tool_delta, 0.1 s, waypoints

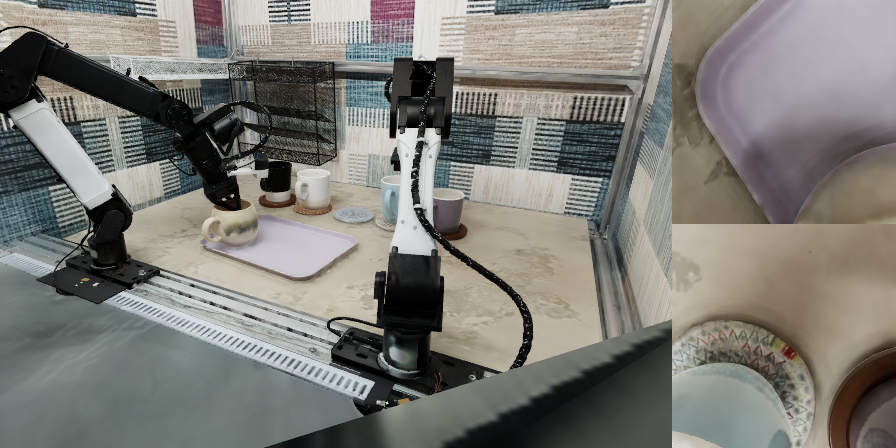R 189 293 963, 9 96 27, 96 -1 -28, 7. L -233 314 895, 28 87 40, 31 31 -90, 32. Camera 395, 0 38 93, 100 0 0

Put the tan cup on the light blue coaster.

R500501500500500499493 L507500501499503500499
